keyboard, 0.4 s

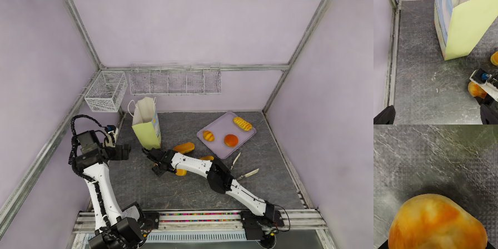R -155 885 386, -27 93 25, 66 -1 75, 70. L -326 634 373, 2 75 66, 100 1 -4, 96. Camera 900, 0 77 64, 100 0 0

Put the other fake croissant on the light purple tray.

R> d7 r43 s2 x6 L> d4 f2 s1 q1 l1
